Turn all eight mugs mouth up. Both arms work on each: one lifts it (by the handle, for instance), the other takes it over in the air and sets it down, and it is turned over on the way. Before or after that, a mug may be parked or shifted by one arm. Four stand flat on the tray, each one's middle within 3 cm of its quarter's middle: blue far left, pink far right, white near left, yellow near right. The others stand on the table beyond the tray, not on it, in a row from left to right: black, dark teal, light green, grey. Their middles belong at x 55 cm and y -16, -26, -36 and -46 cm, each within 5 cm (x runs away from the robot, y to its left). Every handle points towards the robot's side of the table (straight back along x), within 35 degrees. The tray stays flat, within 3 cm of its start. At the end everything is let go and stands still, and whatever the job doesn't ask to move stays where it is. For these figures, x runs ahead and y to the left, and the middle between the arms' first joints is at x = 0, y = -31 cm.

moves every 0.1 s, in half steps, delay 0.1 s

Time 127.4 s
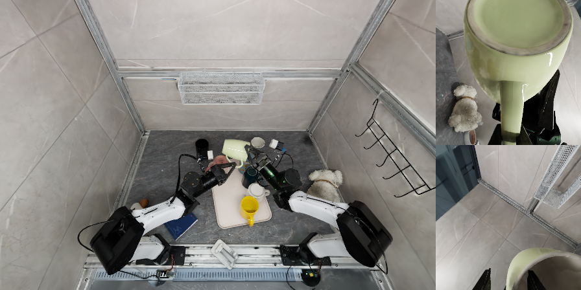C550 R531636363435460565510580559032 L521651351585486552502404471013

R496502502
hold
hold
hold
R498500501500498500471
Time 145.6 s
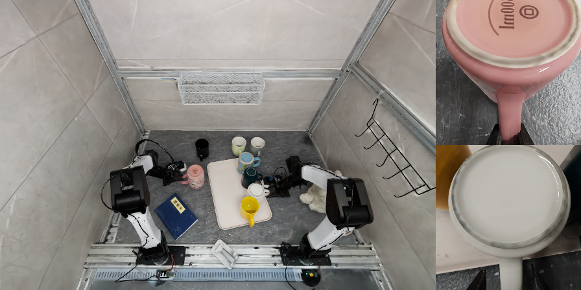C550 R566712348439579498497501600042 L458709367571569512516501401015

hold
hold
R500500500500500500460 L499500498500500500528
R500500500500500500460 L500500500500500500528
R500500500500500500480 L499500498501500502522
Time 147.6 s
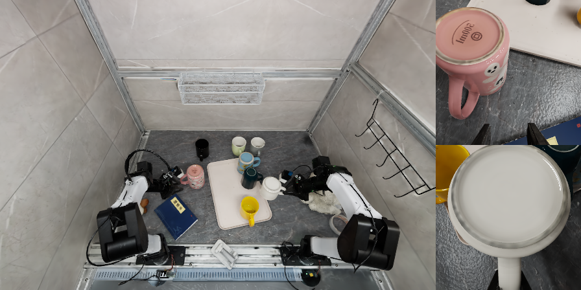C550 R579689340441579516532505594015 L459697350567568532548494413034

R478396532504542541490 L539494468494454480500
R478386539507544544490 L545484469496452475500
R474384541507544548490 L541476483497452468500
R472384545507542551490 L540474490495452464500
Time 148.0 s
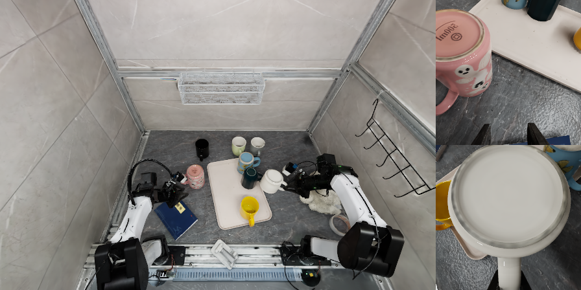C550 R578680342436572526551515585015 L468696340567561543563485423034

R466384547508538553490 L538470498493456461500
R464382551509534556490 L537464505493458456500
R457380550510530558490 L535458515493460454500
R449378550511526560490 L536454521493462452500
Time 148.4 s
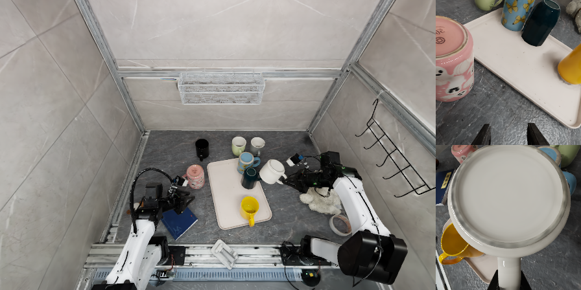C550 R575672347430562536564532569015 L476693336571549551569468435034

R443382546511520560490 L533446532493464449500
R441390543509516559490 L531436542494466446500
R437396540508510557490 L530430552495470444500
R437398540509508556490 L531420558497474443500
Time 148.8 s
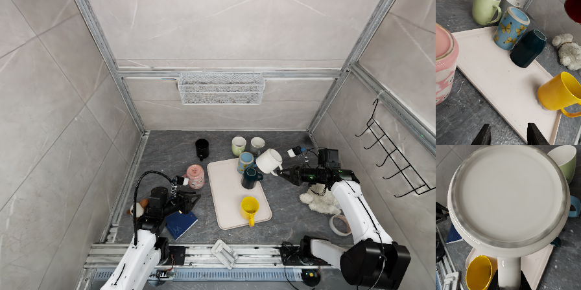C550 R567665352423548542563553557015 L483688337575536556565447446034

R435394539511504555490 L530414565499478442500
R432388538513502554490 L530408570500482441500
R430384539515500553490 L529400575502486440500
R428382539517498552490 L530390577504490439500
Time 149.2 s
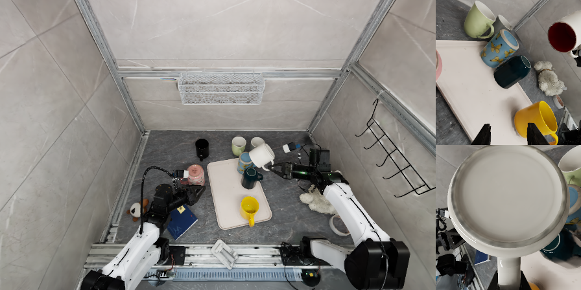C550 R557661356416534542552572545015 L489682344579523557552426458034

R450396533522498541490 L519396560511492453500
R449400532519496540490 L521380561516496453500
R444398532519494540490 L524370562519500451500
R449402527523494535490 L523392556514502458500
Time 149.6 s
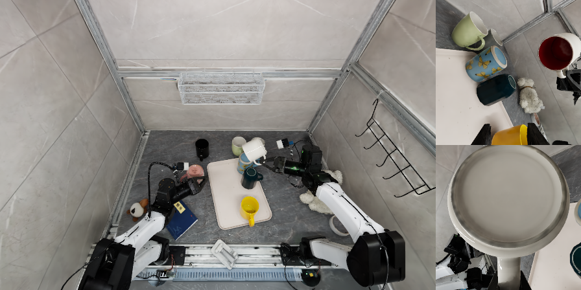C550 R547657360411522539537585537015 L492675353581510558537414464034

R440406516521494536490 L524394553511506458500
R440408507522494538490 L523392551511508458500
R441410504523494535490 L523398551511508460500
R450416499526498532490 L526414536511506465500
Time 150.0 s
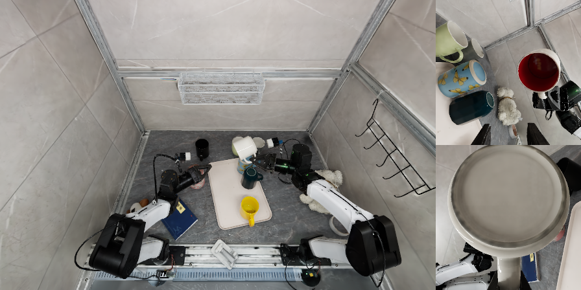C550 R536656360406514532523593529015 L496666362583498555520408467034

R463418499529502530490 L525426521511506469500
R470418495532504526490 L525436514511504474500
R475418500534504525490 L520442516511502478500
R481418503535504522490 L515446515512500480500
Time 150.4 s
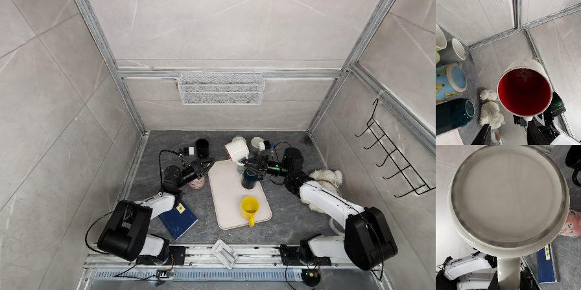C550 R529657358405509528516596523015 L501661364586490551508406468034

R487420505536506521490 L511452517511498483500
R490422503538506521490 L510458515510496485500
R489422501538506521490 L510458515510496485500
R489422501538506521490 L508458516510496485500
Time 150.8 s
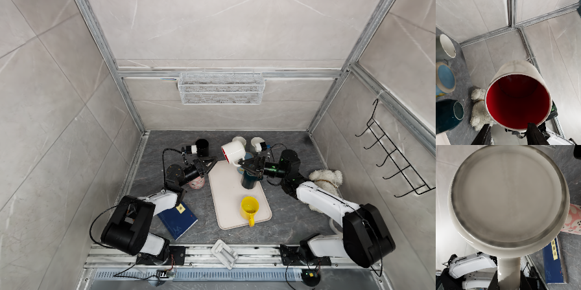C550 R526657356404506527512597521015 L503659364586487548503405469034

R489422501538506521490 L505460518510494485500
R496420505537506519490 L502464517511494487500
R502420508539508518490 L499466514513492491500
R507418510541508517490 L496466514513492491500
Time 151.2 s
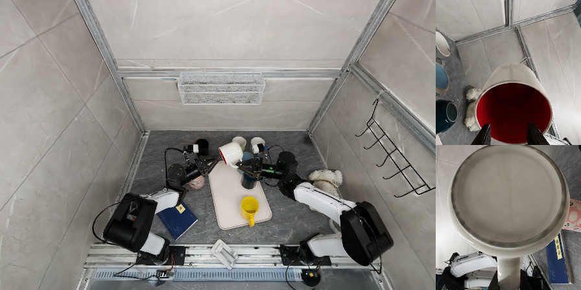C550 R524658356404505526510597520015 L504658365587485548500405470034

R506418508541508517490 L496466514514492492500
R506420508540508515490 L498468513514492492500
R506420508540508515490 L497472511512492493500
R506424506539508513490 L497482506509494495500
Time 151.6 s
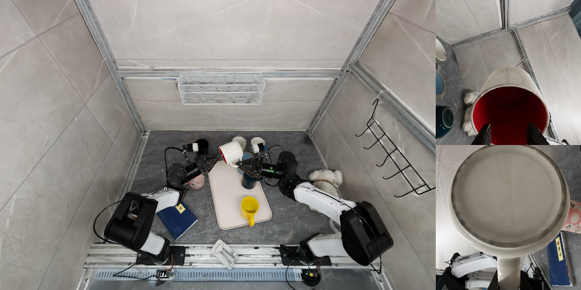C550 R524657356404504527510597521015 L504655366585481549498406466034

R506428503536506513490 L497490504
R504434500533504512490 L499496503
R504440498528502510490
R504450498523500508490
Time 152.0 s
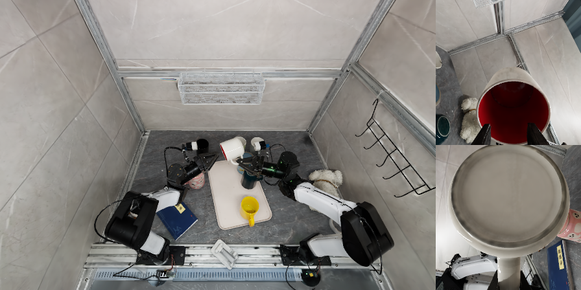C550 R525652357404499530508595530015 L504654367584478550498407463034

R502464499515500508490
R500480500509500504490
R500496500
hold
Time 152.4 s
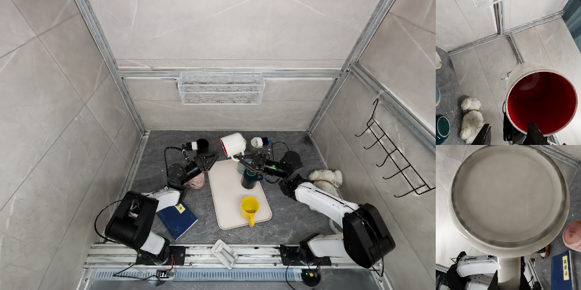C550 R525647357405493529505592538015 L504654367584478550498407463034

R501506502
R498506501
R498506501
R498506501
R501506502
R500506500
R500506500
R498504501
R500504500 L518494508499502503500
R500504500 L532486517
R500504500 L539482522501500506500
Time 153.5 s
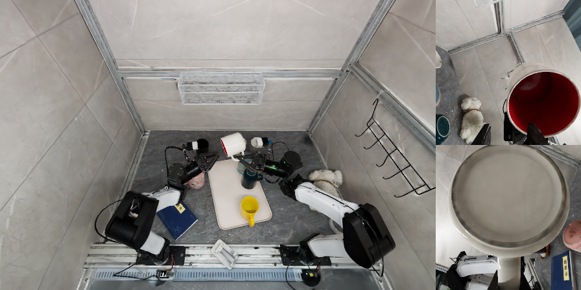C550 R525647357405493529505593538015 L507653367585479548497407463034

L531488524501498506500
L516500521498494505500
L510506519496494505500
L513504516496496502500
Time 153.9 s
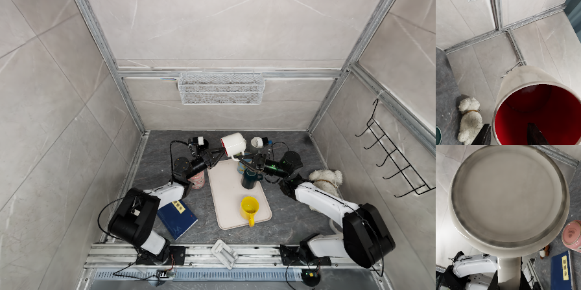C550 R525647357405494530505593537015 L511651370586480548499407463034

L513498516
L513496516
L511496517
L510496515
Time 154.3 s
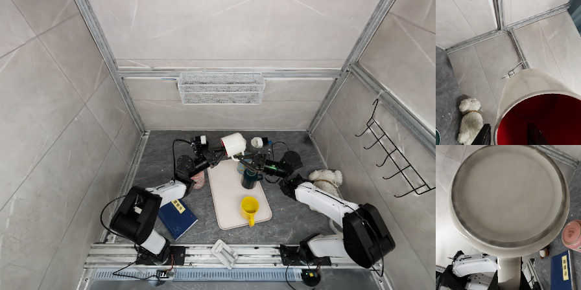C550 R525647357405494530505593537015 L514650371586481547500407463034

L510496515
L506500511500494500495
L500500509500496500495
L497500506
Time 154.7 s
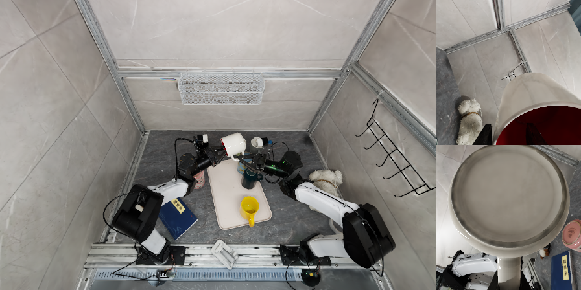C550 R525647357405494530505593537015 L516650372586481548500407463030

L497500506
L497500506
L497498506
L496498505500496500470
L496498505500496500470
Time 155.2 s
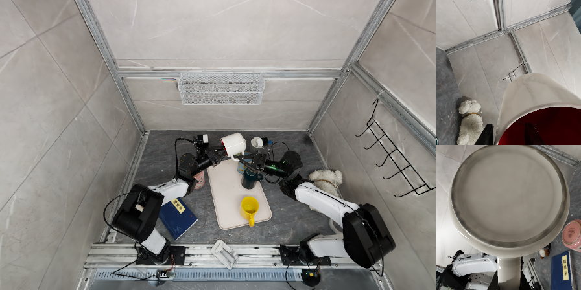C550 R525647357405493529505592538015 L516651373585482549501406465011

R500504500 L497492499504498498489
R498508501 L496490497504500498495
R498508501 L496490497504500498495
R498508501 L498490496504500498495
R498508501 L500490496
R498508501 L498490496
R498506501 L498490496
R498506501 L498492496
R500506500 L500492496
R500506500 L498492496
R498506501 L498492496
R500506500 L498492496
R500506500 L498492496
R500506500 L498492496
R500506500 L499492498
R500506500 L500494496
R498506501 L501494497
R498506501 L499494498
R500506500 L499494498
R500508500 L499494498
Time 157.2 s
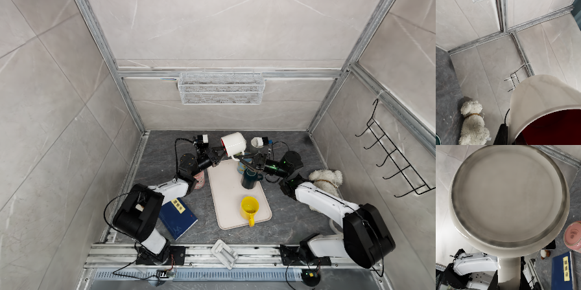C550 R525646357405492529505592539015 L515651373585482549501407464006

R500508500 L499494498
R501506502 L499496498
R501508502 L499496498
R498506501 L499496498
R500506500 L499496498
R501506502 L501496497
R501506502 L501496497
R501506502496500500529 L499496498
R500506500496500500529 L499496498
R501506502497500499523
hold
L501506502
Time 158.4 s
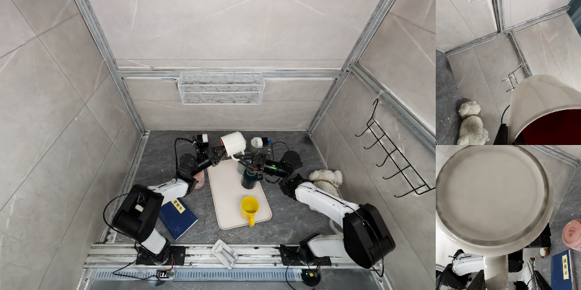C550 R525647357405494529505593537042 L515649373585480549500407462006

L500508504
R528502492 L500508504
R555504484504502498500 L502508504
R577504479511506487500 L500500496495500507495
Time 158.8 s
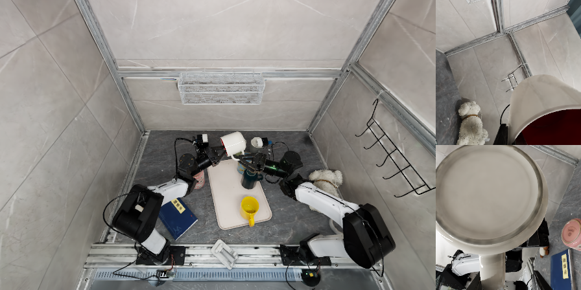C550 R528649356405495530506593536042 L515649373585481549500407463006

R586498479519510481500 L497488490495498512495
R562500485525508471500 L493474483492498518495
R540514495524508464500 L493464479493498524495
R525524505521506459500 L494464480491498530495
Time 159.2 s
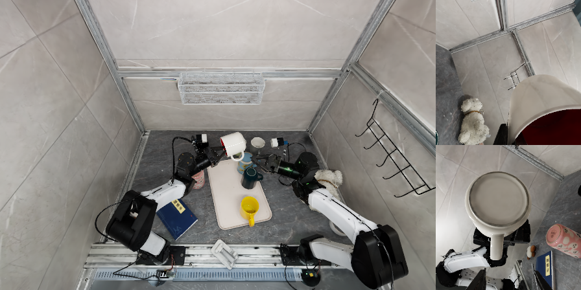C550 R540647355407501537519587546042 L514646369586487550506406466006

R524516510523506458500 L495470482490498532495
R529510512527506456500 L497482481487500534495
R531510511528504455500 L496492480483500536495
R531514511527502454500 L497496477480498540495
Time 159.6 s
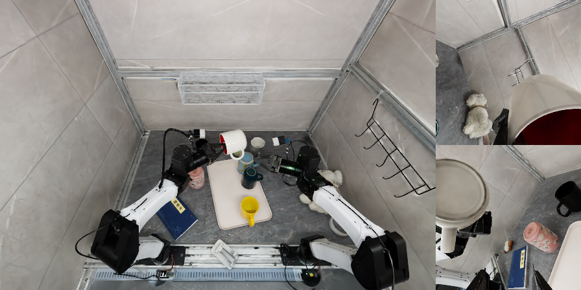C550 R543649357409515540536576554042 L512638366587499550517407468006

R531520511525500453500 L495494473482498539495
R529526512522496452500 L490492469483498541495
R530534514519494451500 L487494466484498542495
R532540513519490451500 L485500463481498546495
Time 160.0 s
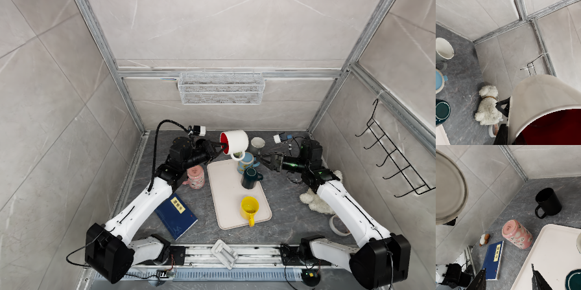C550 R547650360414529542551558564042 L511633362584517551533409474006

R532542510519488451500 L484506457480500547495
R532544508519484454500 L481518451479500550495
R532544508517480455500 L479530448476500553495
R532548508517476455500 L476548447475500559495
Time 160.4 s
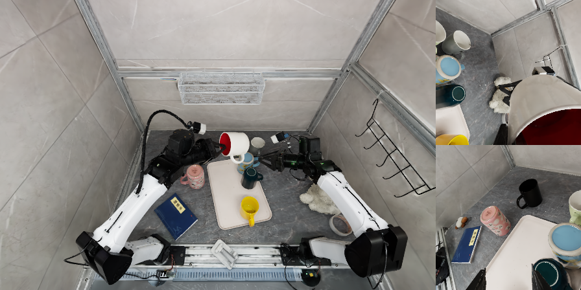C550 R551656363420544540557539572042 L509629355579536550551416480006

R532550508515474456500 L476564447474500561495
R531554504514470458500 L475586448473498564495
R531556504513468461500 L470602448471498565495
R530556502513466464500 L469610451472498562495
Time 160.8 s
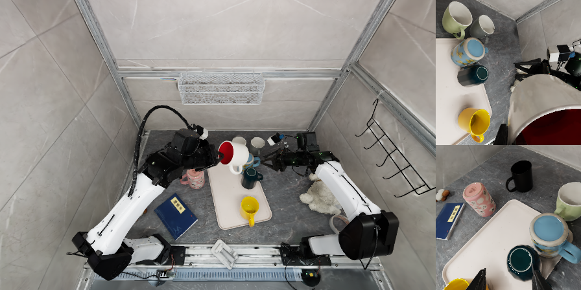C550 R556664366425557534554522581042 L507636346566560545571431487006

R528556501510466468500 L468608453476498561495
R521540498507472476500 L473584467481498549495
R520538496507472478500 L474584468483498545495
R521538498505472479500 L474592468483496545495
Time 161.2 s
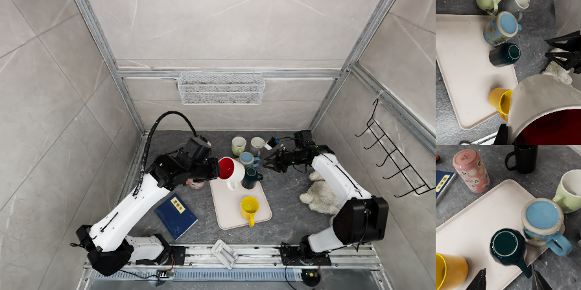C550 R559672367430566526544511589042 L504647339551576540585447492006

R521538500504472482500 L477596469482498543495
R521544500502472483500 L476606463479498545495
R521548498500470484500 L472608465479496545495
R520546499501470486500 L472610465480494547495
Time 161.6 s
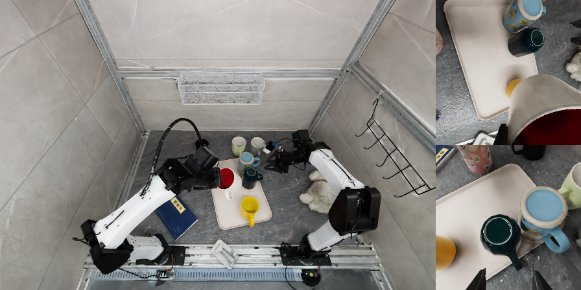C550 R562679368433572519531504595042 L503658334538585535592461494006

R521548498501470486500 L479614473480494547495
R520548496500468487500 L482616483481494549495
R520546496499468489500 L484612491481494549495
R519548497497468490500 L491610500483496545495
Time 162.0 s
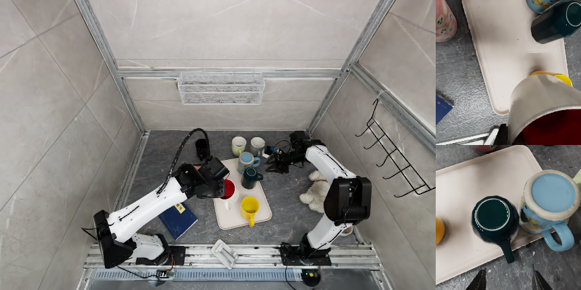C550 R565687370436576512517499599042 L503673331522593529598478497006

R520548494496468493500 L495606507484496542495
R519546492496470493500 L499602512487496539495
R515534490495476496500 L495582507488498533495
R514528488494480497500 L491572505492498527495
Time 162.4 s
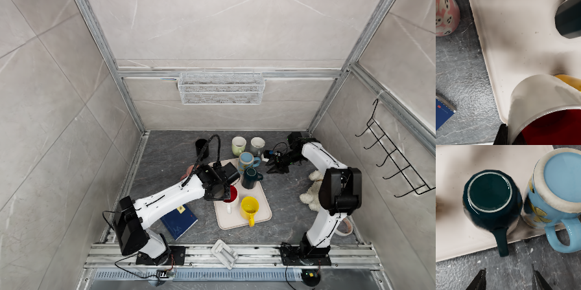C550 R567695372439579504502497600042 L507686334509597524600491499006

R511522487493482499500 L487564500493500524495
R510522488493484499500 L484562500493500522495
R509522486491486500500 L483562498492500523495
R508518485489488501500 L481556494492500523495
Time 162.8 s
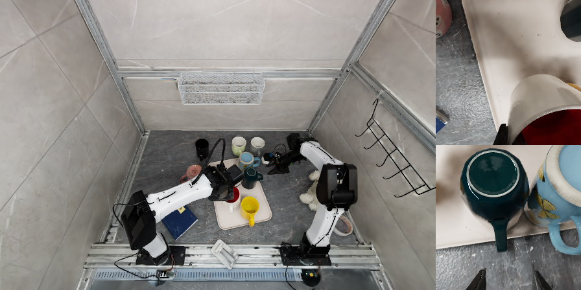C550 R568699372440580500493495600042 L509692336508597524600492499006

R509514486489490501500 L478550493492500523495
R508512485488494499500 L477548492492500523495
R505510484488494499500 L475546491492500523495
R505510484487494500500 L474548489490500524495
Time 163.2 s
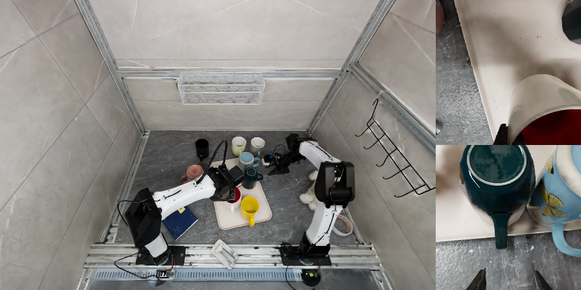C550 R569701373441581498489494599042 L510695337508597525600492499006

R505510484487494500500 L474548489490500524495
R504510482486496503500 L470544486490500524495
R503506480486498503500 L467538486490500524495
R503502480486500503500 L466532484489500522495
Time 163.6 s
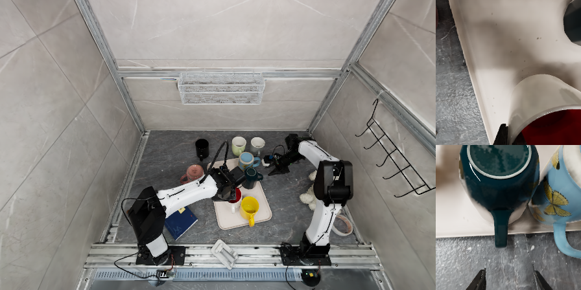C550 R570702373441581496485494599042 L511697338507597525600493499006

R501500481486502503500 L466530484489500522495
R501500481486502503500 L466530484489500522495
R501500481486502503500 L466530482489500522495
R500500484488502502500 L466526484491500521495
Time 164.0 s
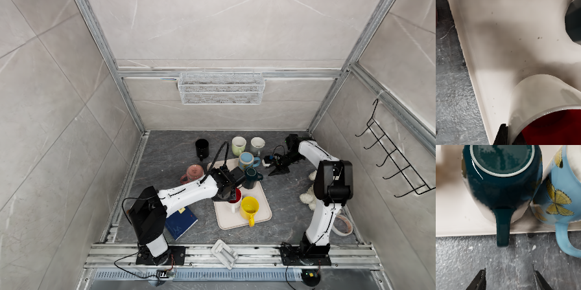C550 R570702372441581495485496599042 L511699338505597524600495499006

R498500488490502503500 L469518485493500517495
R498498492494500501500 L477510487495500512495
R498498496 L485504492498500508495
R497498499 L493502495
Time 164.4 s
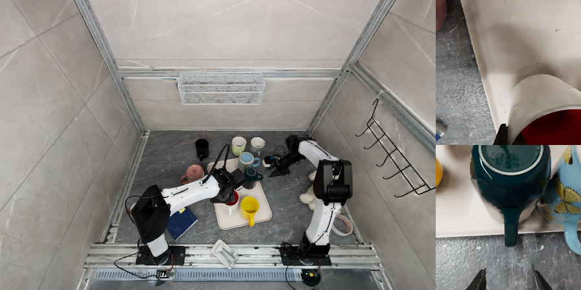C550 R570702371441580491486500599042 L508701336499598521600501500006

hold
hold
hold
hold
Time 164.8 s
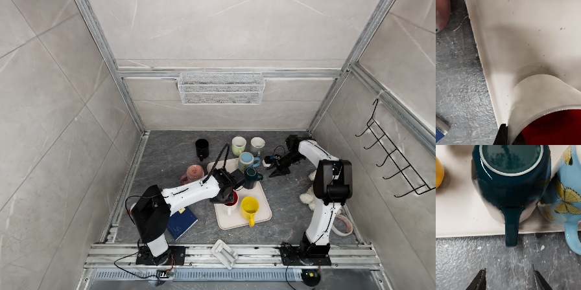C550 R570702371441580491486500599042 L507701336498598521600502499006

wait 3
R485516501502500504500 L498512501
R473528501 L497522499497500499495
R468538499502498504500 L495528498
R466538500 L498526501
R471532502 L502516504
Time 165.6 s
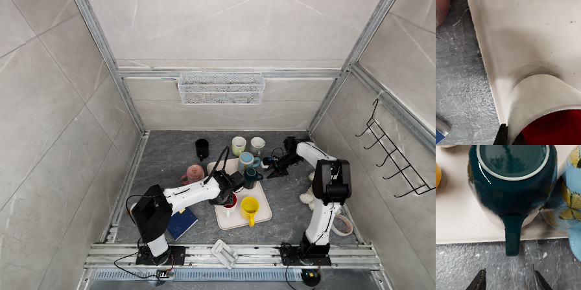C550 R567706370440579491484500599042 L506705335496598519600505499006

R479528502 L505510504
R481524503 L506506503498502496495
R483522502 L505506504
R483522502 L504506503
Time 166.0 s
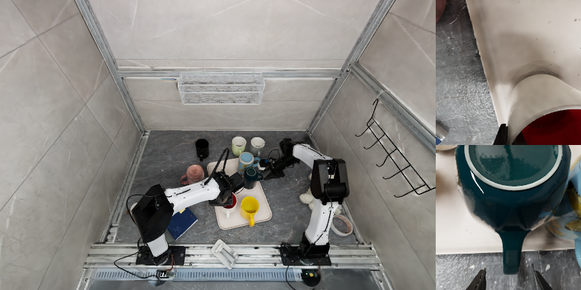C550 R564709370439579491484499599042 L506706335496598520600504499006

R484524500 L504504503
R486522499 L504504503
R488518499 L501504502
R491512500 L501504502
